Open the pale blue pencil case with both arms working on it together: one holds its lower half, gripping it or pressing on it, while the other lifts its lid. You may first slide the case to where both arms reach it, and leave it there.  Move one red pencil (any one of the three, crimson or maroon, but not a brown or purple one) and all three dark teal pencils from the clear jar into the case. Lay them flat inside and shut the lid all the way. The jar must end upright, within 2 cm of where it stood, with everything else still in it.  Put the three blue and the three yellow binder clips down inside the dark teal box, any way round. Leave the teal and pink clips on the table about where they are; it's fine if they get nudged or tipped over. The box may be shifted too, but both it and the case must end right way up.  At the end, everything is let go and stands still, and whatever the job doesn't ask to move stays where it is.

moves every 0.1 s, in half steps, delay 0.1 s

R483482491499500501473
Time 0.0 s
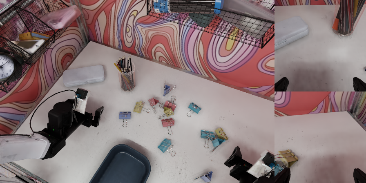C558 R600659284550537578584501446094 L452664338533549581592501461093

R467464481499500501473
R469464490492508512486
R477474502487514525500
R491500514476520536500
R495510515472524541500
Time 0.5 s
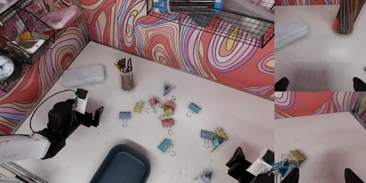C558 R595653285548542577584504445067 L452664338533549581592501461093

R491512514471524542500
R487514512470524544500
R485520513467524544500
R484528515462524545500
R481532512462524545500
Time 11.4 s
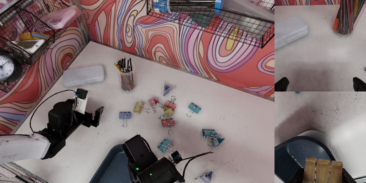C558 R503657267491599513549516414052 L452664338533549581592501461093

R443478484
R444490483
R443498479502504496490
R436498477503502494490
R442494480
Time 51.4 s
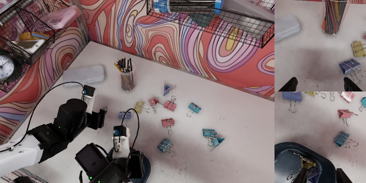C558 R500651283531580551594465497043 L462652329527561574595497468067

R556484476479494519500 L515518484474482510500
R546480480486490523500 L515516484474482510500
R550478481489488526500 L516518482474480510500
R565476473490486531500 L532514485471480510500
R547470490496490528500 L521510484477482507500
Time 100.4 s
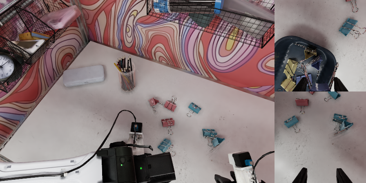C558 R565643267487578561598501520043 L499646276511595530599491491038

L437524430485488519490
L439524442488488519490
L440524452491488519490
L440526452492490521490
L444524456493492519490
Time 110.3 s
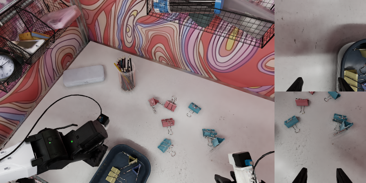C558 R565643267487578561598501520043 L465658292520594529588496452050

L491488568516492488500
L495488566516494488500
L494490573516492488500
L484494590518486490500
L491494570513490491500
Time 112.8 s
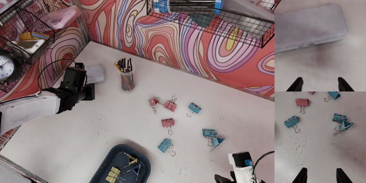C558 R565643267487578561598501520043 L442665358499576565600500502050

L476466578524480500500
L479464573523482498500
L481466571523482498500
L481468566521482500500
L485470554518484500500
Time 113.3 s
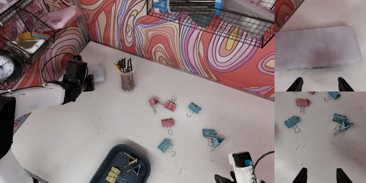C558 R565643267487578561598501520043 L438665369491571569599502511050

L485470549518486500500
L485468546517488498500
L485470546517488498500
L486470545516488499500
L488470543516490499500
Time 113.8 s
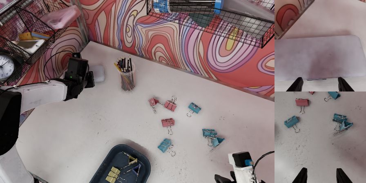C558 R565643267487578561598501520043 L437665374487569571599502516050

L490470536514490498500
L491472532514492498500
L493472528513492496500
L493472528513494496500
L494472527513494496500
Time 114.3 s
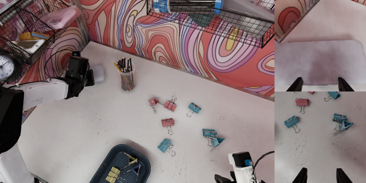C558 R565643267487578561598501520043 L436665375485568571598503518050

L494472527511494498500
L496476522511496498500
L496484514507498499500
L497494506
hold
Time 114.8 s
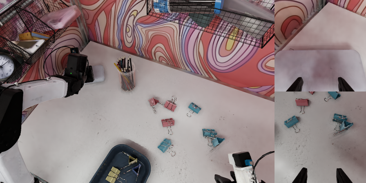C558 R565643267487578561598501520043 L435661379484565575598501520050

hold
hold
hold
R477506516503490503540 L501508528494500500540
R455510530505482506540 L503516557487500498540
R438514545508476506531 L502526577480500496523
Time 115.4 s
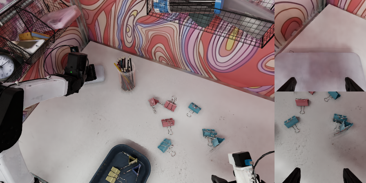C558 R564644268486578561598501521072 L435661382484564575598500521080

R446510538508478506512 L501532545479502498500
R446508541510478508506 L502540536475504496500
R443508544511478509500 L507546537469504496500
R430512550512472511500 L510546559469504493500
R443506541511478509500 L505542536472504496500
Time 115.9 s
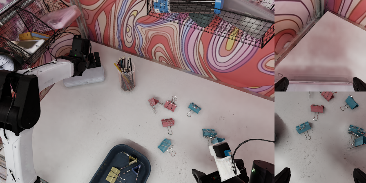C558 R554647275475576561593503535093 L435663399484569571598500522093

R441502545512476511500 L501560513473504497500
R434500552514474509500 L500576500476504497500
R425502557515470511500 L504582510479504498500
R420496564518468511500 L506570486482504498500
R422488568521468511500 L509550459486504496500
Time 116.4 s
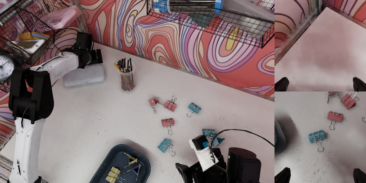C558 R542652282462573557587507550093 L435672407485575564598501522093

R422486568521466511500 L513530443489504497500
R419488568521466511500 L519508434493504495500
R416492565519464512500 L524510422489504497500
R418494561519464512500 L524510419486504496500
R416494560519464512500 L530510417486504496500
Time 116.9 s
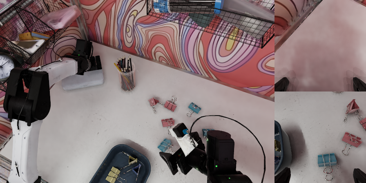C558 R528655294447566553575508565093 L434676400485576563597501523093

R415494558519464512500 L533510414486504496500
R415494555518464514500 L531510412486504496500
R415498555518464514500 L528508412486504496500
R415500552516464515500 L526508412486504499500
R417502548515464513500 L524508413486504499500
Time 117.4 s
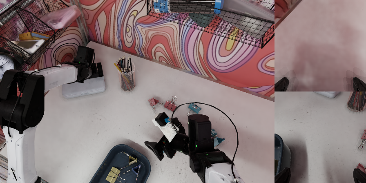C558 R514657305433559546560507579093 L437676388486579560597500523093

R416504547513462515500 L524508413486502499500
R414504545513462515500 L523508409486502499500
R417506543513464515500 L521508410486502499500
R416512538511462515500 L521508410486506499500
R415514537509462513500 L521508413486510499500
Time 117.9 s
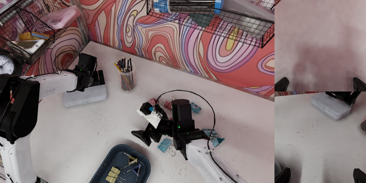C558 R499659317421550536543504590093 L441676376487581558598500522093

R418516534506464513500 L521508416487512501500
R421534520502470511500 L528508415487524501500
R422550509500476508500 L537508415487536501500
R438552500497482506500 L533508427487536501500
R438560500496488504500 L536508427487544501500
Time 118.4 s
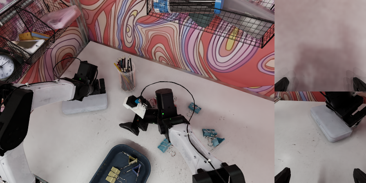C558 R485663325413543525528501596093 L444676365492582557599500514093

R439560504498492504500 L538506423487550501500
R450548507500496503500 L533506427489544502500
R466532504 L532498425489546502500
R481516503 L532492428490548501500
R491504508 L524462435490540501500
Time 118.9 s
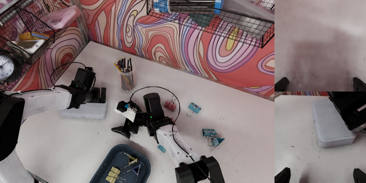C558 R477672325412543520523503597093 L448676356503584554600501493093

R494504508 L518434446493528501500
R495506507 L514426455494520500500
R494508505 L505444437494514500500
R496510504 L497468413494512500500
R496512501 L490488390492510500500
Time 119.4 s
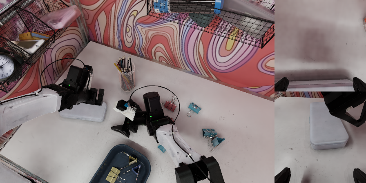C558 R476671326412542521523501597093 L448665350509584554598501483093

R496512498 L491502406490508501500
R496504498 L490506412492506500500
R496498498 L488510409494506500500
R497496500 L485512394492506500500
L489506413494504500500
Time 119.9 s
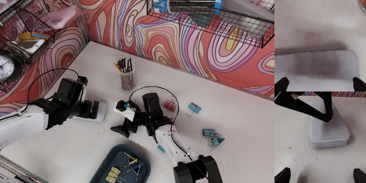C558 R476673326412543520524502597093 L445664334510585552598501480093

L489504429
L488512433494502500500
L486516431493502501500
L487514438493502501500
L491512446494502503500
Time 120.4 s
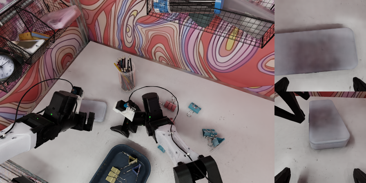C558 R476673326412542521524502597093 L443663323511584553598500479093

L491514451494502503500
L491514454493502504500
L489514456493502501500
L491514457493502501500
L489516456494502503500
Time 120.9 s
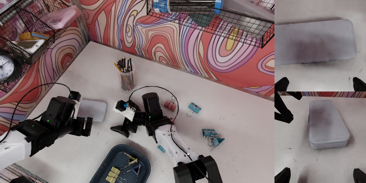C558 R476673326412542521524502597093 L442663319511584553598500479093

L493516460493504504500
L495516467493504504500
L494514473493502501500
L496514474493502501500
L496514474494502503500
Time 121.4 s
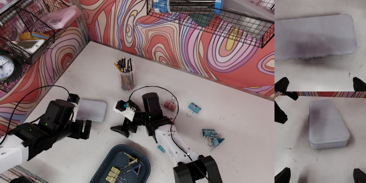C558 R476673326412542521524502597093 L442663317511584553598500479093

L496514474494502503500
L497512479494502503500
L498506489
L500504494
hold
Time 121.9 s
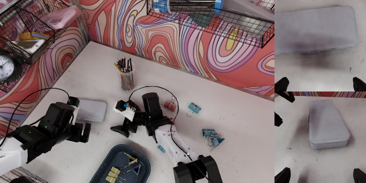C558 R476673326412542521524502597093 L441665314511586550598500479093

hold
hold
hold
R487504512501492501500 L504514510489496502460
R470508527501486501500 L506530519476494503460
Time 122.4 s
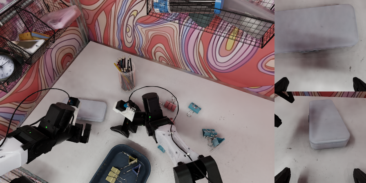C558 R476673326412542520524502597093 L441665313511586550598500478083

R459516535501480501500 L510542529466490504460
R457530520494478500500 L515536535466490501460
R466538495489482499500 L513518529477490499460
R468540480487490504500 L512518522479492498476
R472536475485498508500 L509520516477492499494
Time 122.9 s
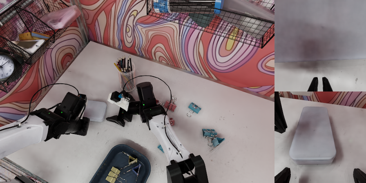C558 R469672336410540516516497599093 L443673317504594533598502483003

R470526482492502512500 L508522517476492500500
R471516489495504513500 L506520516480492499500
R473500497499504511500 L502510509487494498500
R475494499498502507500 L500504503492496497500
R475496499 L500500503494496497500
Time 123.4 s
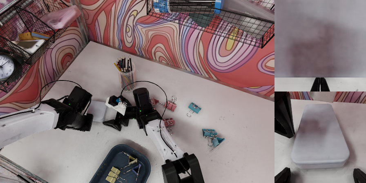C558 R465677334408536515517501599093 L444677320502597523599502486000

R476502500 L501500504494496497500
R476504503 L501500507496496498500
R483512502 L501500507
R489518499 L501500504
R494518500
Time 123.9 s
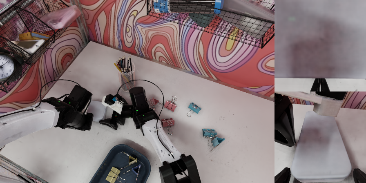C558 R461675334407534515516501599093 L444676320502597522599501487000

R497516500
R497514500
R497514500
R496514498
R496510498
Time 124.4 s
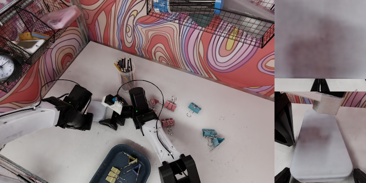C558 R461676334408535515517502599093 L444677320502598521599501488000

R496504498
hold
hold
hold
hold
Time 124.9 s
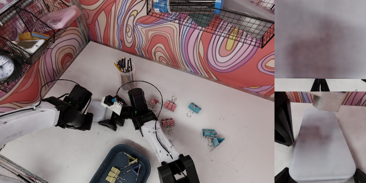C558 R461677334408535516517502598093 L444677320502598521599501488000

hold
R503502500500500500484
R503502500500500500484
R503502500500500500491
R501502499500500500493
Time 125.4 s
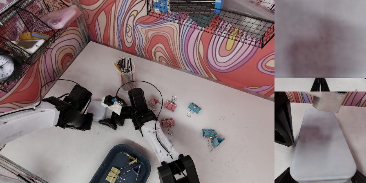C558 R461676334408535516517502598085 L444677320502598521599501488000

R501502499500500500493
R503502500499500499493
hold
hold
hold
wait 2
